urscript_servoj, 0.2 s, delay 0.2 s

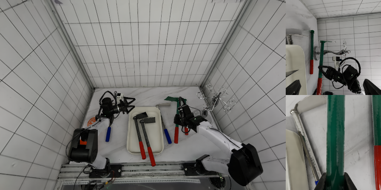R joints 23 73 48 -33 7 38, 300 -198 114, 53 9 -84, -21 -95 -24, 22. L joints -5 90 46 36 61 -77, 376 123 230, 40 -91 -7, -6 -10 99, 91. Camera -106 59 896, 64 -1 -77, -2 -100 -1
servoj([0.4063, 1.2734, 0.8320, -0.5698, 0.1171, 0.6558]) # right
rq_move(194) # right
servoj([-0.0914, 1.5755, 0.7981, 0.6246, 1.0627, -1.3409]) # left
rq_move(4) # left

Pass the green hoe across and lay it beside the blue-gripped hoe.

servoj([0.4767, 1.3702, 0.6235, -0.3395, 0.2964, 0.6283]) # right
rq_move(255) # right
servoj([-0.0879, 1.5669, 0.7804, 0.5514, 1.0555, -1.3530]) # left
rq_move(1) # left
